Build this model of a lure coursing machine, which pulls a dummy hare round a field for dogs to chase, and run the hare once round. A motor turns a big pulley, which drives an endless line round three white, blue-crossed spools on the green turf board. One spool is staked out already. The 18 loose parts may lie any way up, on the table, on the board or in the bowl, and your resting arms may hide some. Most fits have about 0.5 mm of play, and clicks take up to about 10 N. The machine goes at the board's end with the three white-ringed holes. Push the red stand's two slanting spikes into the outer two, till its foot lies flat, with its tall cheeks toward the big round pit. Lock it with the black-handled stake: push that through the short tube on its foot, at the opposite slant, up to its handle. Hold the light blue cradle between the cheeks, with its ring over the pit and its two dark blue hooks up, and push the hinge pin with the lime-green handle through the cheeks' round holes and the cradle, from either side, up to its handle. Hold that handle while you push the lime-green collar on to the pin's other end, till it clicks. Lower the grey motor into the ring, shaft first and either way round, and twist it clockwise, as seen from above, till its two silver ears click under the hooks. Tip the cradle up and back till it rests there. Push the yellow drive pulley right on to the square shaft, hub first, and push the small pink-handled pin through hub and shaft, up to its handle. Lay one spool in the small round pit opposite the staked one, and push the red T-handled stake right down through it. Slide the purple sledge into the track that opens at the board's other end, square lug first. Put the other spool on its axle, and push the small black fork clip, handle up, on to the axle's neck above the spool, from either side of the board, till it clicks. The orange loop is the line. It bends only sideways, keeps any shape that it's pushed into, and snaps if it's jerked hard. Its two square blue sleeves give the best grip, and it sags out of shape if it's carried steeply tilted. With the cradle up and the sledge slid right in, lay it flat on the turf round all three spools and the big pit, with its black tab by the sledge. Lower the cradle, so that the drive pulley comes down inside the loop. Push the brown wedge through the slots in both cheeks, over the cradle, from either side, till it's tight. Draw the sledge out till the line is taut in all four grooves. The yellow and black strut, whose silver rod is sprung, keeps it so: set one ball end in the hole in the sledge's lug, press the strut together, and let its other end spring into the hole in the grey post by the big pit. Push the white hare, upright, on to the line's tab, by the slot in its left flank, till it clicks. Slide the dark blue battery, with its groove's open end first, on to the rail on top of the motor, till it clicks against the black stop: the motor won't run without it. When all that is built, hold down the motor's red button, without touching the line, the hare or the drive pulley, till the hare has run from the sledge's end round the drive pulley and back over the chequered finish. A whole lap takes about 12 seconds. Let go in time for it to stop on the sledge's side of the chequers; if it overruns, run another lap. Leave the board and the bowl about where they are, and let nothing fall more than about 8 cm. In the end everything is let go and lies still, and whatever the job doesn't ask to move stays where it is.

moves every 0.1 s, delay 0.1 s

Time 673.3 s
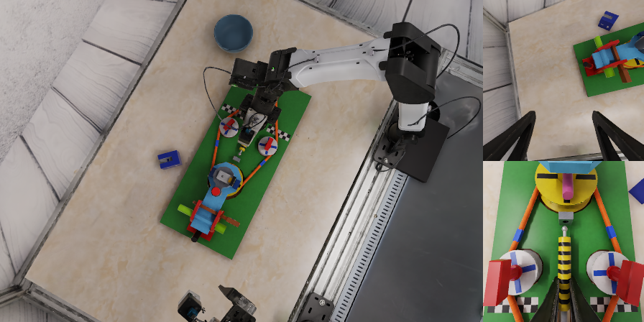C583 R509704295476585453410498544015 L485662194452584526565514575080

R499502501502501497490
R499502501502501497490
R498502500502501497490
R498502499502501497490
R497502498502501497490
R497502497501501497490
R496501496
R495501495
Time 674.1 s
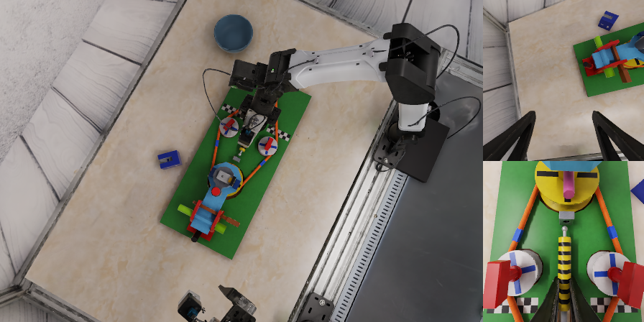C583 R509704295476586454410498544015 L485662194452584526565514575080

R495501494
R494501493
R494501493
R494501493
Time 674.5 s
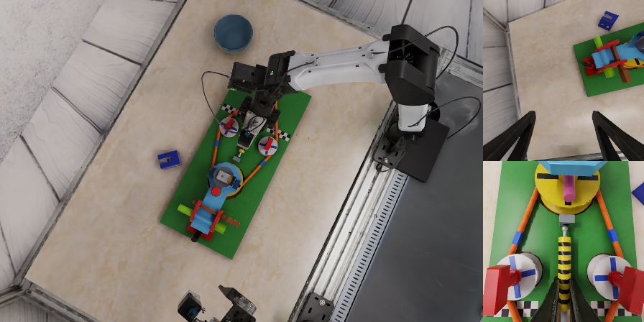C583 R508704294476586455410498543015 L485662194452584526565514575080

R494501493
R494501492
R494501493
R495500493
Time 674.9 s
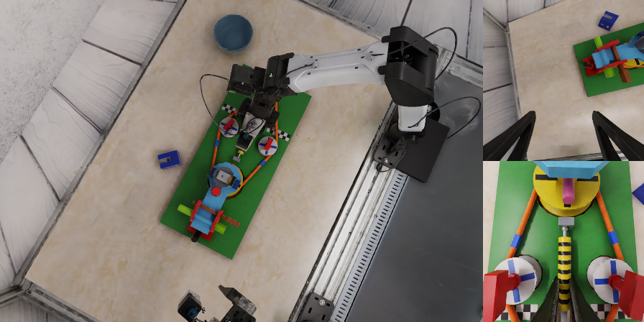C583 R508704293476586456410498544015 L485662194452584526565514575080

R495500494
R496500494
R496500494
R496500494
R497500494
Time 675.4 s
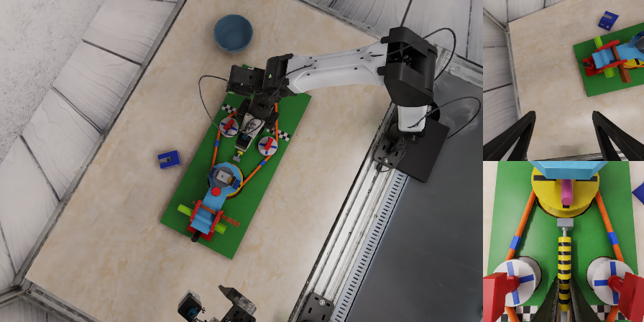C583 R507704293477587456411499545015 L485662194452584526565514575080

R497500496
R498500498
R498500498
R498500498
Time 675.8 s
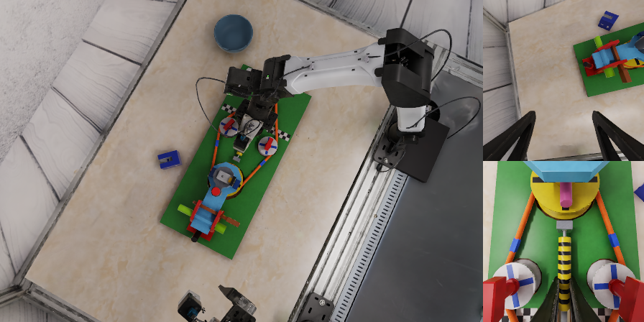C583 R507705292478587456411500545015 L485662194452584526565514575080

R498500498
R498500499500499501518
R498500499500499501518
R498500499500499501515
R499501496
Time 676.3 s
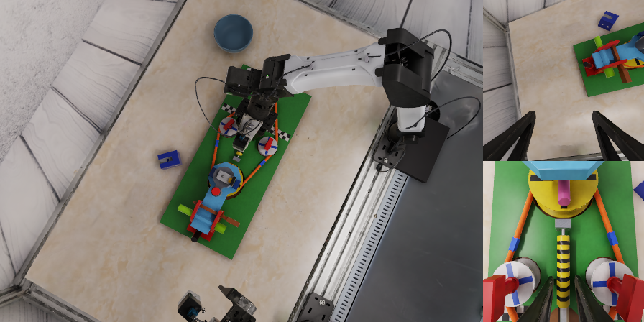C583 R507704293478588457411500546031 L485662194452584526565514575080

R499501496498498502500
R499501496498498502500
R499501496498498502500
R500501496
R501502496
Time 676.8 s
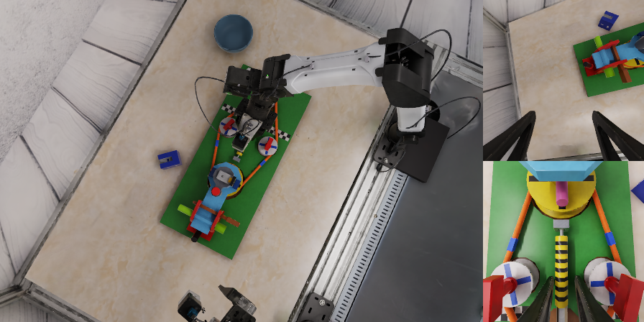C583 R506704293477588457411499546031 L485662194452584526565514575080

R502502497
R503502498
R502502498
R502501499
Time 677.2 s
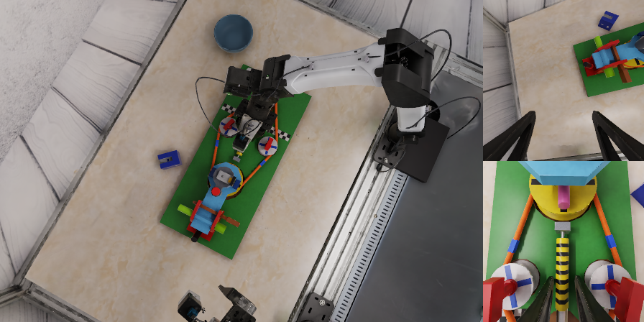C583 R506704292477587456411499545031 L485662194452584526565514575080

hold
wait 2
R502485502501503498500 L500500499503494498500
R504471504501506496500 L500500498506489497500
R503471504501505497500 L500500498505489497500
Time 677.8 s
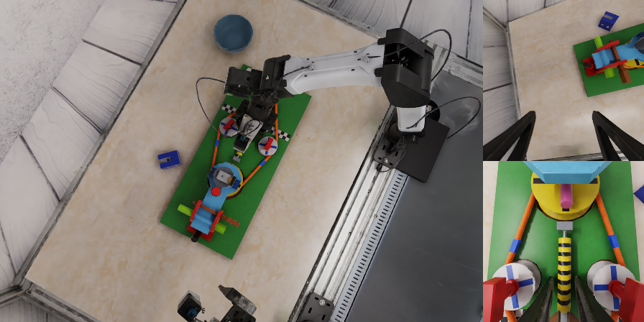C583 R507705292478587455410500544031 L485662194452584526564513575080

R499459511503511499500 L500500499504492498500
R498451518505516501500 L500500498502495499500
R498452520505516501500 L500500498501497499500
R498456525506520502500
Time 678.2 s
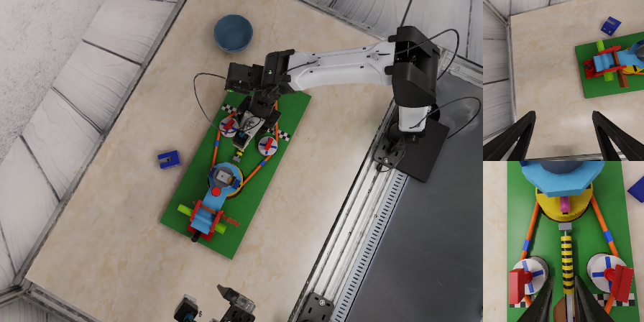C583 R508698293479588457414505552031 L485662194452584526559509580080

R500465528506523500500
R504473531506527499500
R505478533506529498500
R506481533506530499510
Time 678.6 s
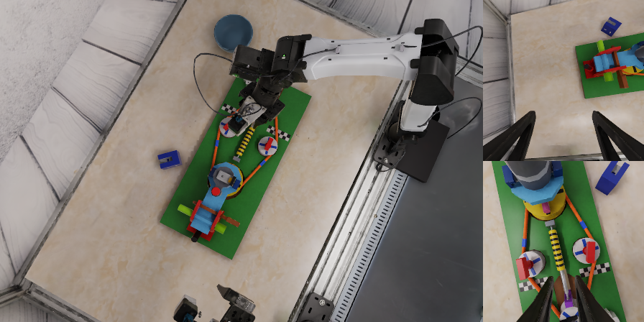C583 R508689300472589464426503567031 L485662194452584526558508581080

R505483533505530499510
R504485533505531501514
R502485534505531502509
R502486534505531503513
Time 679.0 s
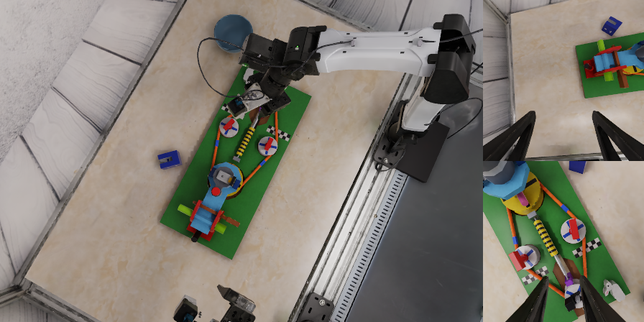C583 R511688307468591475447505584047 L486662194452584525558508581080

R500485534505531505509
R500486535505531506513
R500486535505531506509
R498486536505531507513
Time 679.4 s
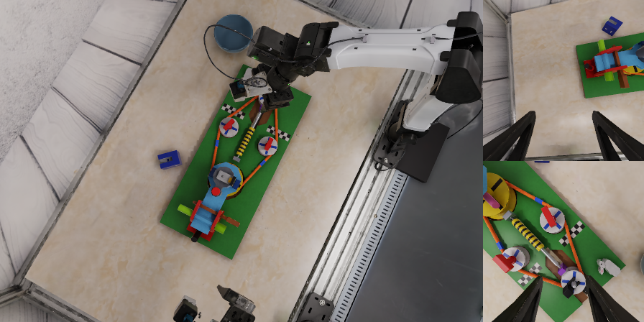C583 R514688315463592485471504596064 L485662193452584525557508581080

R498486536505532508509
R499487536505532509506
R499487536505532510500
R497486537505531511500
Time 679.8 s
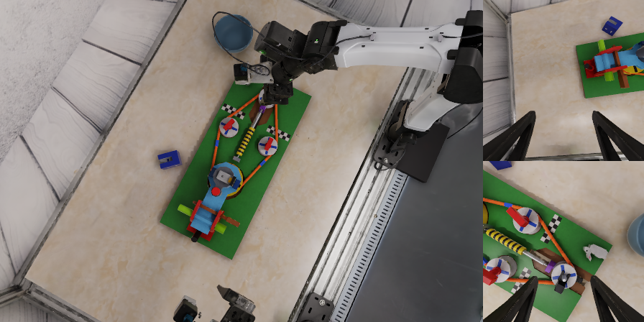C583 R516690322460592497498502600075 L485662193452584525557508581080

R495486537505530512500
R493490534505526511500
R491493529505521510500
R490494525505517509500
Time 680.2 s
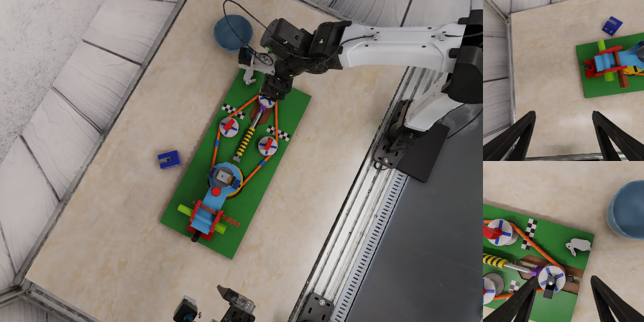C583 R517691329457590507520502598075 L485662193452584525557508581080

R490495522505514508500
R491497519505511506500
R492500516504508505500
R493502514504507503500
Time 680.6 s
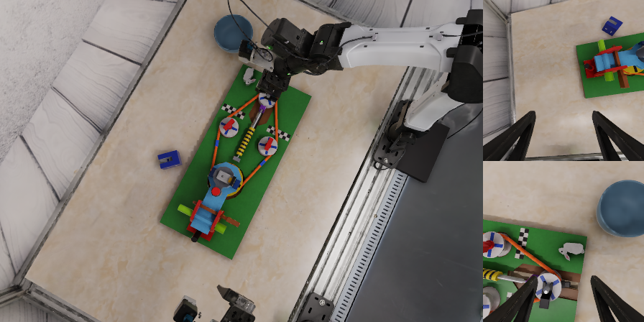C583 R516692332454588512530503595075 L485662193452584525557508581080

R494505514504506502500
R494506514504506502500
R494503513504505502500
R495500512504505502500
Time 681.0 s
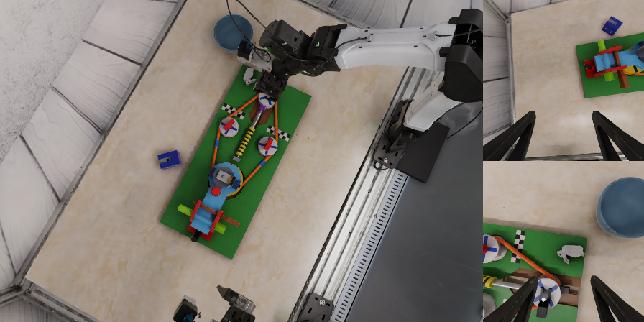C583 R515695333454588512532503595075 L485662193452584525557508581080

R495497512504505503500
R496496512504505503500
R496496512504505502500
R497496511504504502500
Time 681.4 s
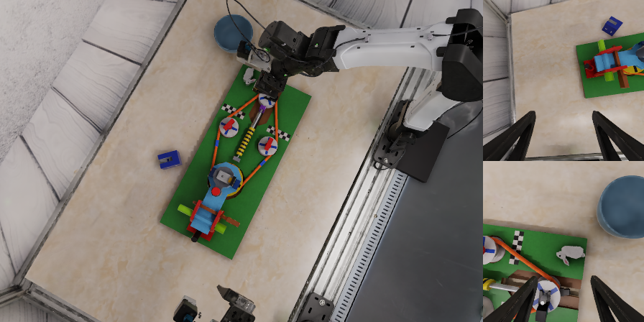C583 R514695333454588513532503595075 L485662193452584525557508581080

R497496510503504502500
R497497507503503502500
R498498504
R499499502
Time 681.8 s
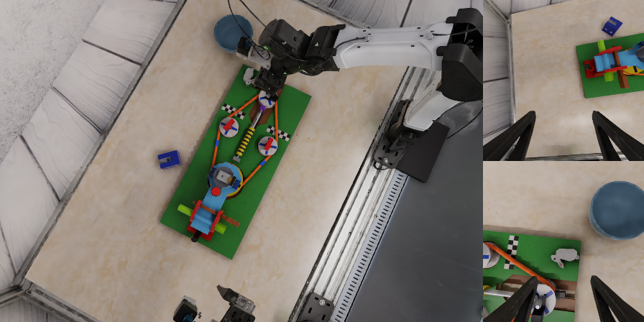C583 R514695336453587517536501593075 L485662193452584525557508581080

hold
hold
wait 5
R494508501499499501500
R490514504
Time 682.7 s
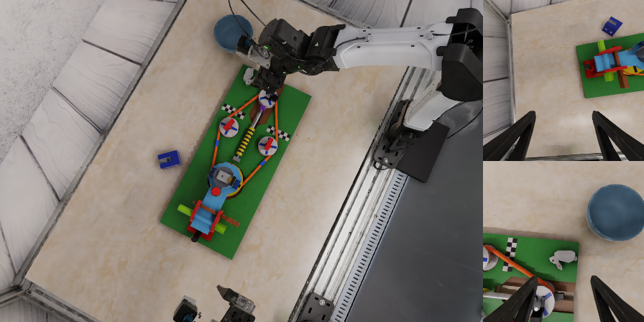C583 R513694336453586518536500593075 L485662193452584525557508581080

R489516504
R490516505
R490510505499499503500
R490507505499499503500
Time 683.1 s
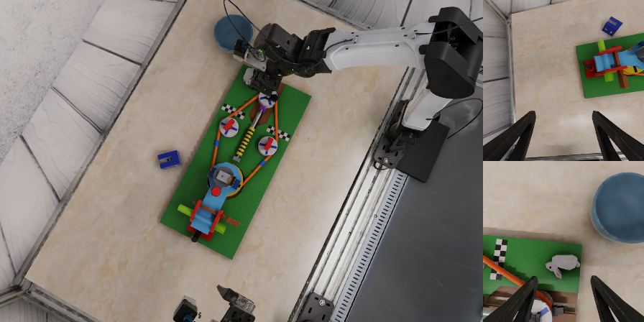C583 R512701337454587518536500593075 L485662193452584525557508581080

R491506503
R492506502
R492506501
R492505502
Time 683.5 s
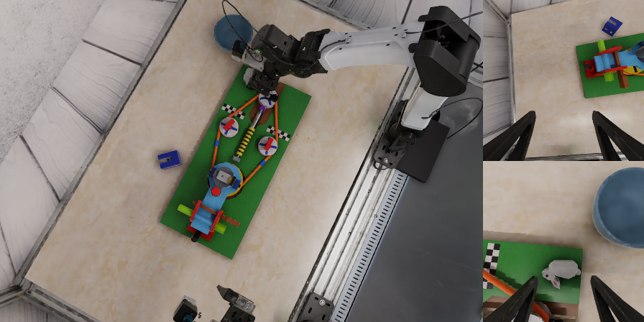C583 R510704338454587518537501593075 L485662193452584525557508581080

R492505502
R493503501
R494501501
R495498501
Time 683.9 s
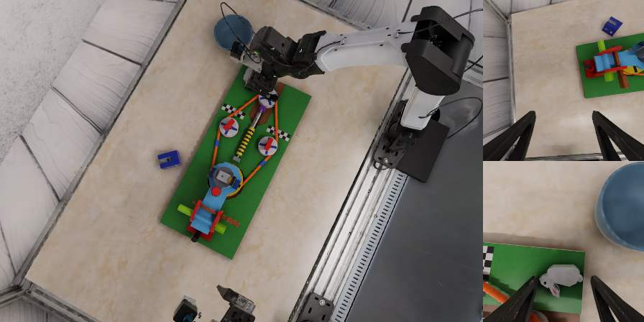C583 R509706339453587517537501593075 L485662193452584525557508581080

R496498500
R496498500
R496498500
R497498500
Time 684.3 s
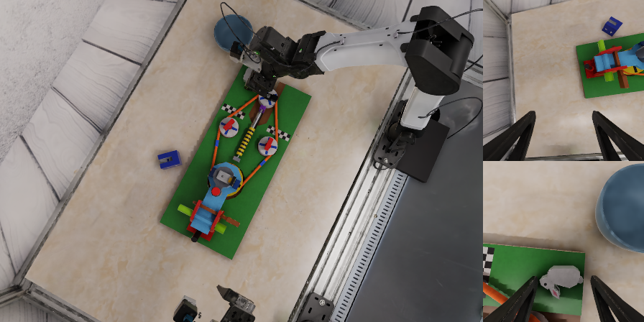C583 R509706339453586517537501593075 L485662193452584525557508581080

R497498501
R497498501
R497498501
R497497501
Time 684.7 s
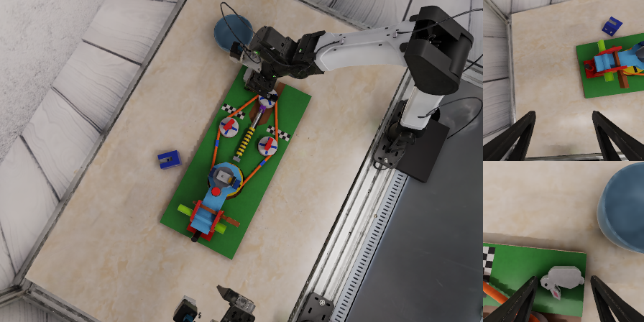C583 R509706338452586516536502593075 L485662193452584525557508582080

R498497501
R498498501
hold
R499499500500500500460
R500500500500501499460
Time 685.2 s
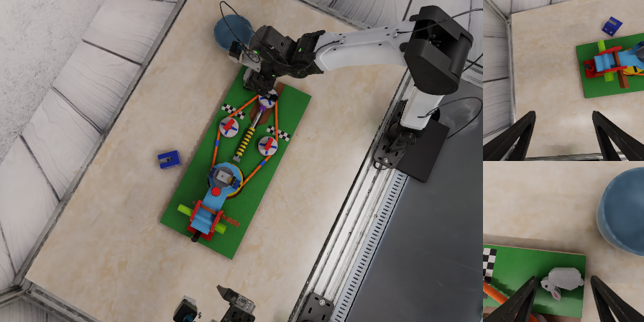C583 R508705339452586517536502593066 L485662193452584525557508582080

R500500500500501499460
R502501500500501499460
R503502499500500499460
R503502499500500499460
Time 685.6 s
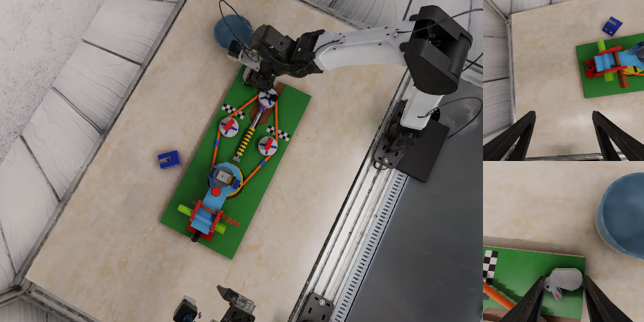C583 R508705339451586517536502593054 L485662193452584525557508582080

R503502499
R503502499
R503502499
R502502499
R502502499
R502501499
R502501499
R502501499
R502501499
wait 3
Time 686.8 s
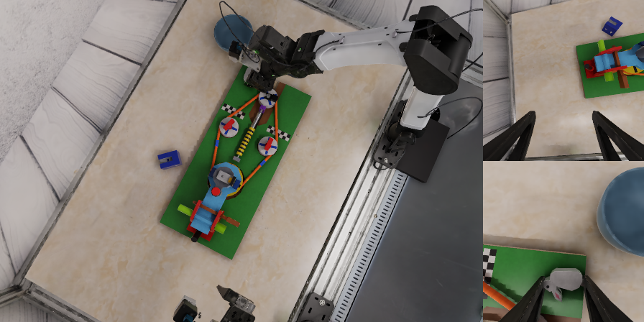C583 R508706339452586516536502593054 L485662193452584525557508582080

hold
R506486497499501499490 L499500500502497499500
R512472495499502497490 L499500500503494498500
R512471495499502497490 L499500500503494498500
R514461494500503501490 L500500500503495499500
R513454493501503504490 L500501500502497499500
R517450490502503505490
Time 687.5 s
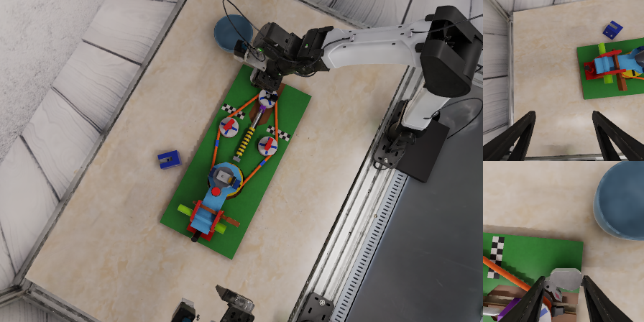C583 R513700337456589515537502593054 L485661193452584525554506584080

R526462484502503505490
R534478479501504503490
R537491478500504501490
R534502481501504501490
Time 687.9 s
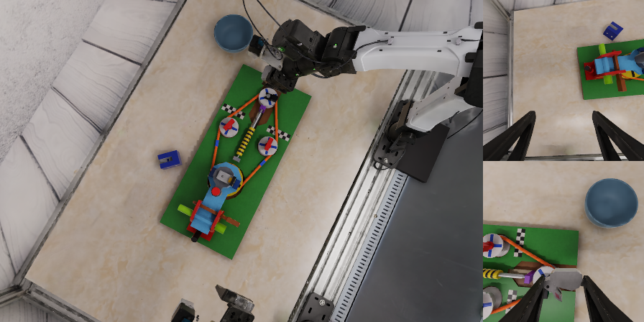C583 R522690332452586518539503592054 L485661193452584525553505585080

R531508483501504502490
R528512485501504503490
R515505491502503505490
R506503496502503506490
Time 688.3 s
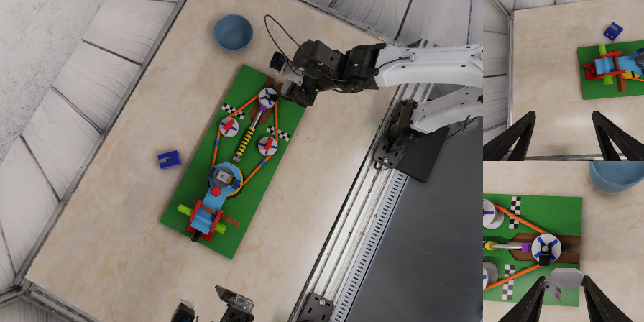C583 R535696325456588517541502591054 L485661193452584525553505585080

R501502498503502507490
R502505498502502506490
R502504497502502505490 L500502500
R497498500502502505490 L501502500
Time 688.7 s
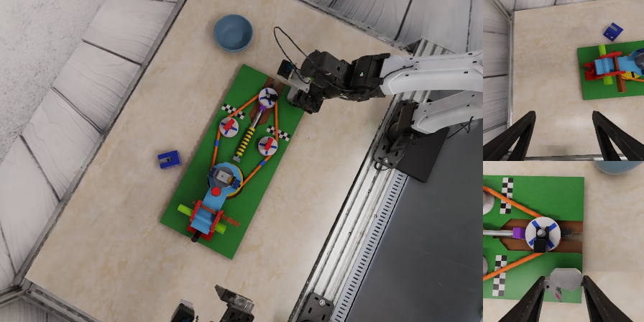C583 R540701322457588518542502591054 L485661193452584526553505585080

R495496501502501506490 L501502499
R495495501502501505490 L501502499
R498497500502501504490
R498498500502501504490
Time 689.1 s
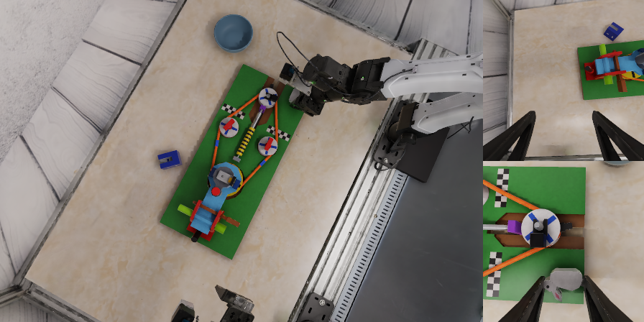C583 R541703322456588518542502591054 L485661193452584525553505585080

R498498500502501504490
R498498500502501504490
R496495501502501504490
R494493502502501505490
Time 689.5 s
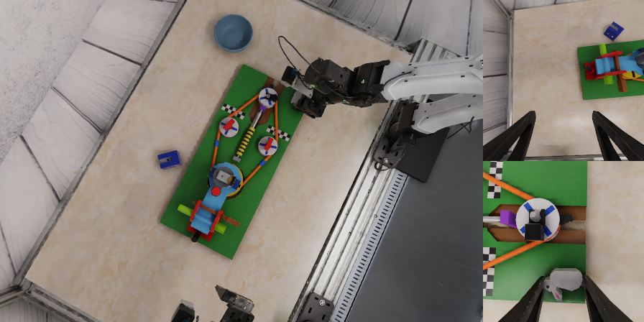C583 R543705321457588518542502591054 L485661193452584525553505585080

R494493502502501504490
R494493502502501504490
R494493502502501504490
R494493501502501504490
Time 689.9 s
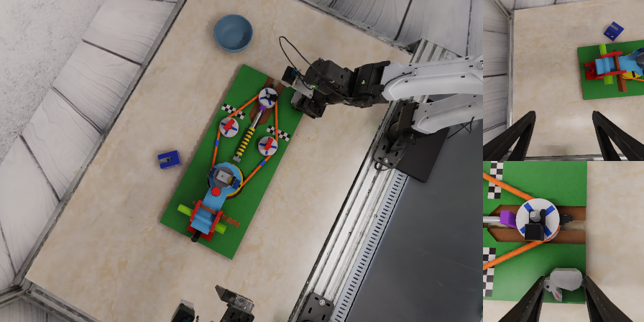C583 R543705321456588519543502590054 L485661193452584525553505585080

R495493501501501503490
R496495501
R498497501
R498498501
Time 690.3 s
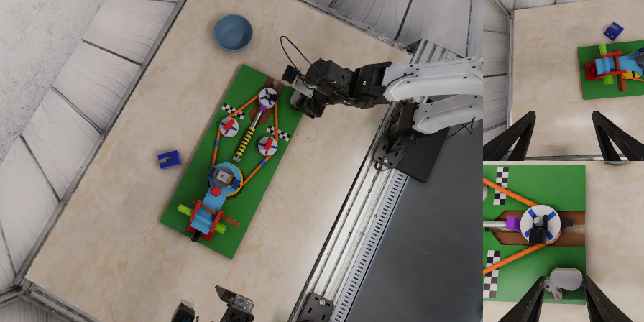C583 R542704321454587520543502590054 L485661193452584525553505585080

R498498501
R498498501
R498498501
R498498501
R498498501
R498498501
R498498501
R499498501
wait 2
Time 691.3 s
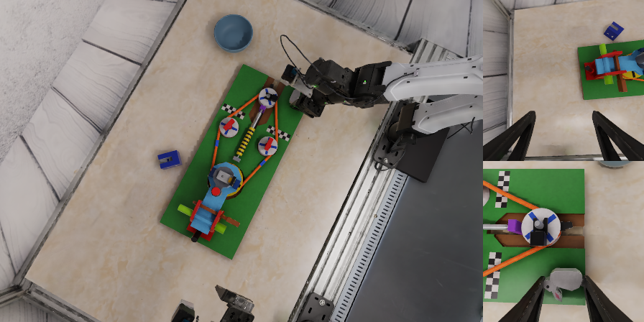C583 R541703321454586520543502590054 L485661193452584525553505585080

R500502499
R499504500500499501490
R500507500
R501510499500500500490
R503511498
R506513497499500497490
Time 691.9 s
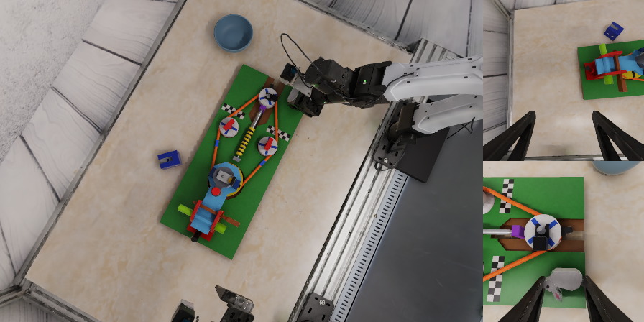C583 R540703322451585521543503590054 L485661193452584525553505585080

R507513498499500496490
R508513498499500496490
R508513498499500496490
R507512498499500497490
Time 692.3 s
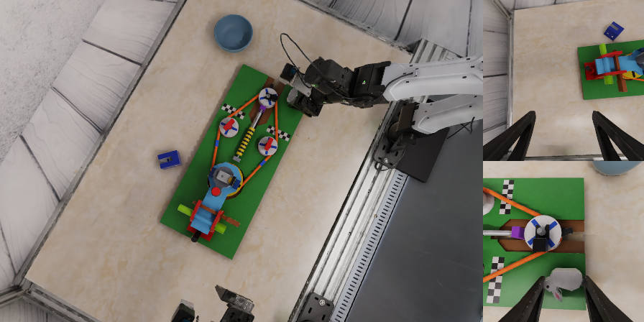C583 R540703322451585521543503590054 L485661193452584525553505585080

R507511498499500497490
R505508499
R502503499
hold
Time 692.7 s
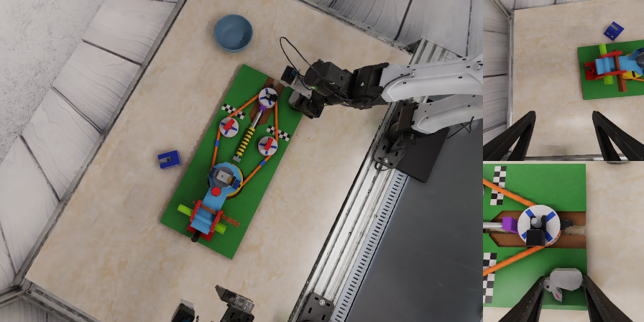C583 R541705321454586520543502590054 L485661193452584525553505585080

hold
R501501500500500500514
R501501500500500500513
R501501500500500499512
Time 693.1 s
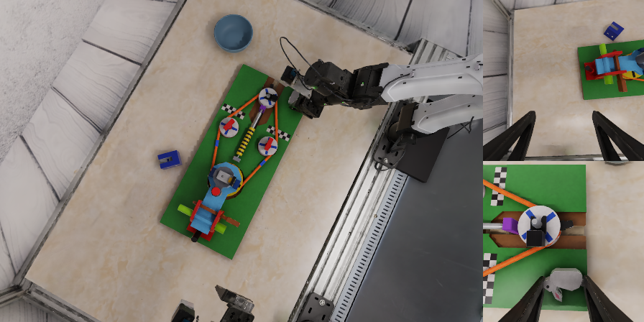C583 R541706321453586520543502590060 L485661193452584525553505585080

hold
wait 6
R498496501504500507500
R495493502507501515500
R494490503510501522500
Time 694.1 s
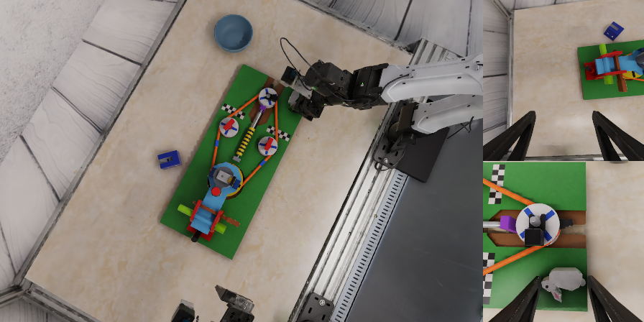C583 R541706321452585521544502590066 L485661193452584525553505585080

R492487503512501526500
R494489503511501523500
R495490502510501520500
R497492501509501517500
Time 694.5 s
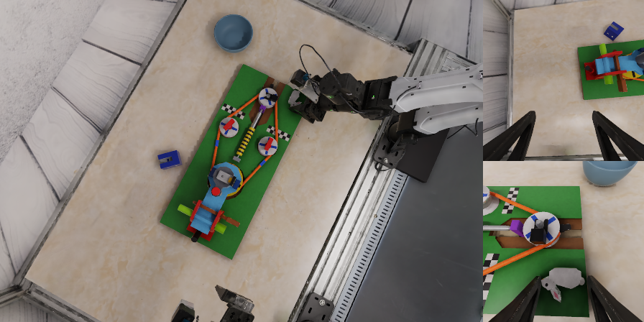C583 R541706322437572529544502590066 L485661193452584525553505585080

R498492501506501513500
R498493501504500509500
R497493501502500506500
R497494501502500505500
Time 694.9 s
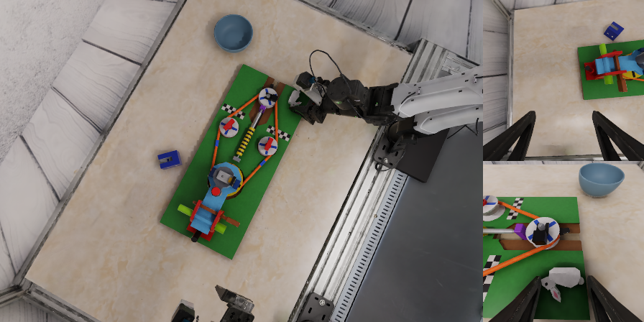C583 R541705322431565532544502590066 L485661193452584525553505585080

R498495500502500504500
R499496500502500503500
R500497500
R500498499
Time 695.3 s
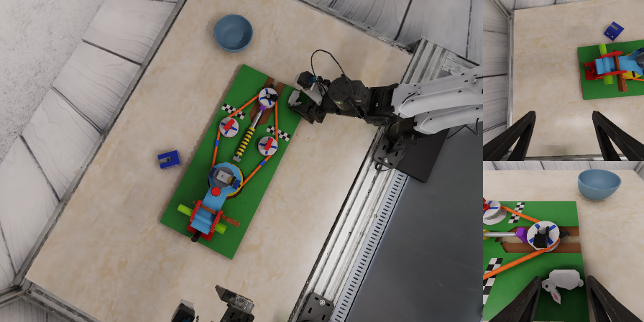C583 R541704322430563533544502590066 L485661193452584525553505585080

R499498499
R499498499
R499498500
hold
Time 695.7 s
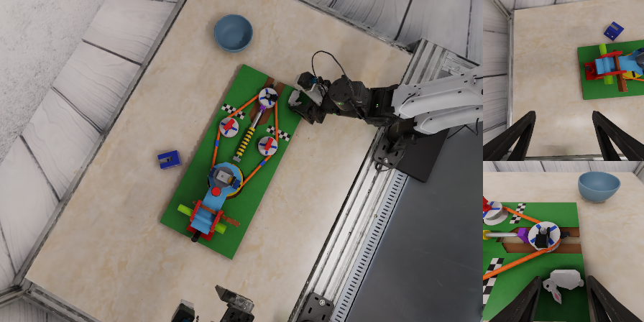C583 R541704322429562534544502590066 L485661193452584525553505585080

hold
R499500500499499501500
R499501499
R499503499498499501500
R499505498497499500500
R500506499497499500500
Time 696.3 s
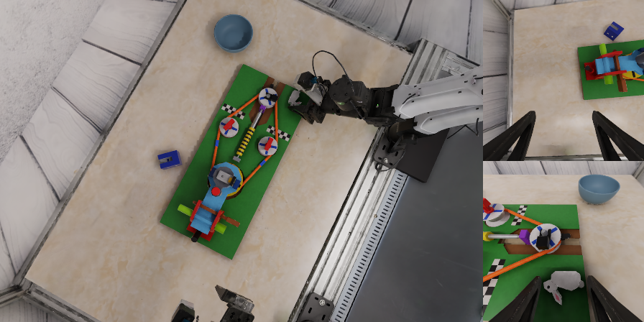C583 R540704322428561534544502590066 L485661193452584525553505585080

R500506499497499499500
R501506499
R501506499
R501505499
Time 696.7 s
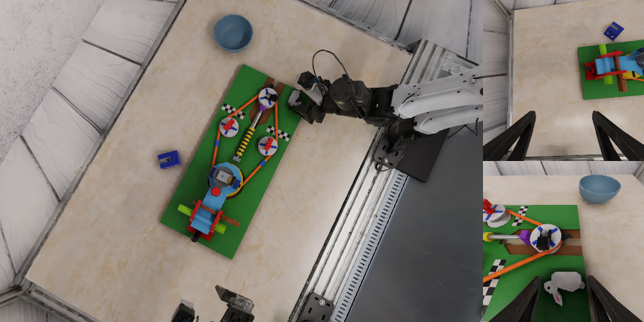C583 R540704322428561533543503590066 L485661193452584525553505585080

R501505499
R500503499
hold
hold
